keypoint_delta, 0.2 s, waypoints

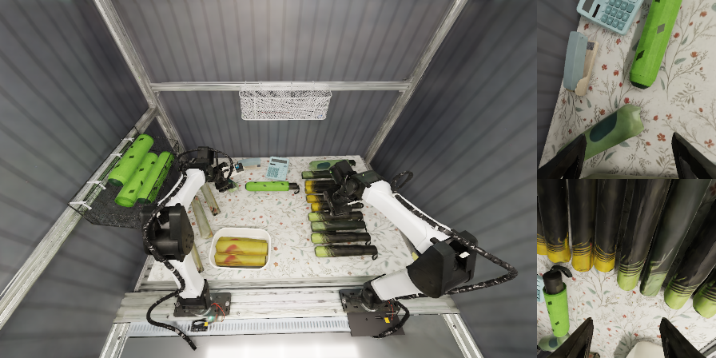R 250 638 370, -10 97 22, 22 24 -94, 58. L -186 641 525, 39 79 48, 32 37 -87, 72. Camera 795, -1 77 63, 100 1 0

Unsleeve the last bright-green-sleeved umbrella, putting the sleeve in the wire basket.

R480498516501492515504501509 L516528524513496464541500483
